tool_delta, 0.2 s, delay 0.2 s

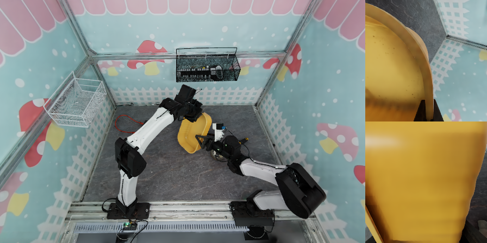R 107 689 450, -69 17 70, 66 54 52, 68. L 101 589 532, 62 65 44, 42 -75 52, 5. Camera 880, 0 78 62, 100 0 0

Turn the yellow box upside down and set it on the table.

R500500500500500500494 L501500501500500500537
